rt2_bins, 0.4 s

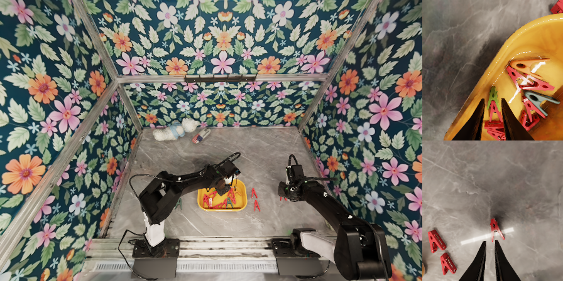R 234 -308 62, 32 -6 -95, -30 -95 -4, 15. L 272 8 55, 26 -15 -95, -83 -53 -14, 26. Camera -109 54 904, 63 1 -77, 0 -100 -1

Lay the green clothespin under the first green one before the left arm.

0 129 125 141 127 138 128 218 128 128 128 128 128 128 180
